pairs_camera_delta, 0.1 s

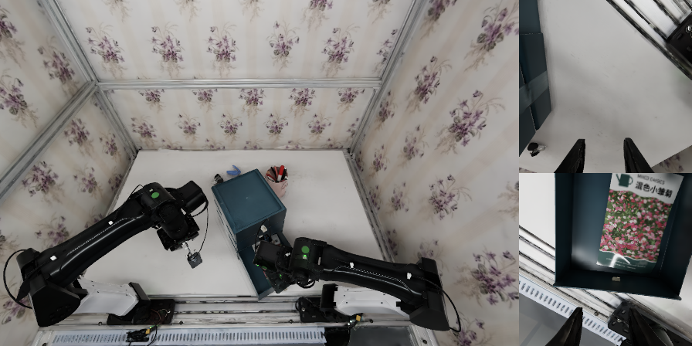R 60 313 698, -14 52 85, 83 -40 38, 41. L -227 210 709, -1 61 79, -80 47 -37, 32. Camera 866, 0 -65 -76

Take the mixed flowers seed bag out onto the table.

R: position x=-20 y=-7 z=+2 rotation rx=+1.5 ry=-2.2 rz=+5.9 grip=-1 | L: position x=+1 y=+0 z=-6 rotation rx=-1.1 ry=+1.5 rz=+0.0 grip=+1
